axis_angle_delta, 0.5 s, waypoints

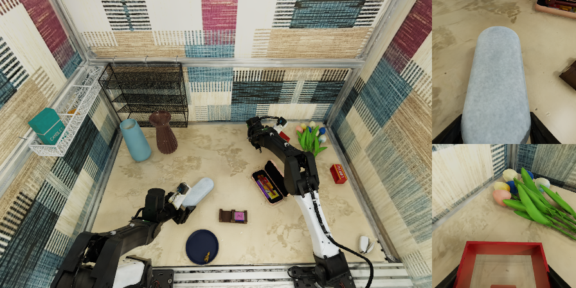R 591 -263 61, 48 -74 -47, -84 -54 1, 78. L 268 171 42, 59 -56 -58, -69 -72 0, 66. Camera -108 54 875, 63 0 -77, -1 -100 -1

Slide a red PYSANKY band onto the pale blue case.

right position: -12.4 -2.8 3.6; rotation: 0.92 0.30 -0.24 35.4; gripper: 6.8
left position: -4.8 -19.3 2.9; rotation: 0.00 -0.01 -1.00 27.1; gripper: 5.5
